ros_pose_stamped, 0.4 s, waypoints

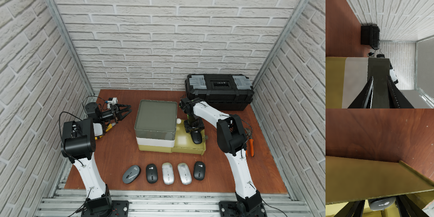R 407 -138 31, 1 -21 -98, 15 -97 21, 56. L 447 243 185, 42 -91 -1, 3 1 100, 30. Camera -122 59 880, 64 0 -77, 1 -100 1
right_pose: {position: {x: 0.4068, y: -0.1385, z: 0.0313}, orientation: {x: 0.991, y: 0.075, z: -0.001, w: 0.108}}
right_gripper: {position: 0.0557}
left_pose: {position: {x: 0.4474, y: 0.2426, z: 0.1847}, orientation: {x: 0.690, y: 0.164, z: 0.141, w: 0.691}}
left_gripper: {position: 0.0301}

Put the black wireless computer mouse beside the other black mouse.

right_pose: {position: {x: 0.3834, y: -0.1405, z: 0.1308}, orientation: {x: 0.993, y: 0.055, z: 0.016, w: 0.101}}
right_gripper: {position: 0.0399}
left_pose: {position: {x: 0.4473, y: 0.2425, z: 0.1848}, orientation: {x: 0.690, y: 0.164, z: 0.142, w: 0.690}}
left_gripper: {position: 0.0298}
